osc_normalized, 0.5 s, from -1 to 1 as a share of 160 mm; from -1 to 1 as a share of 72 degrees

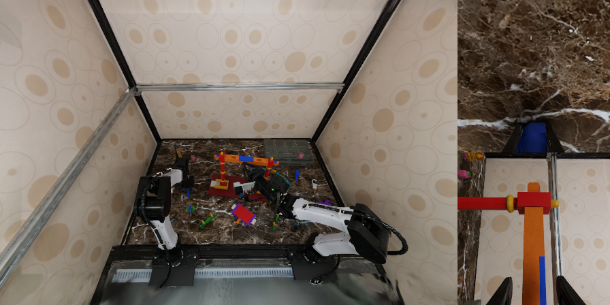R 308 -14 275, 81 58 1, -1 -1 100, 40. L 361 302 17, 27 3 -96, 12 -99 1, 19. Camera -126 71 897, 65 -2 -76, -2 -100 0

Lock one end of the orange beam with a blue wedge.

[-0.037, 0.017, 0.063, 0.015, 0.074, 0.063, 0.10, -0.010, 0.000, 0.129, 0.003, 0.001, -0.002, 0.84]
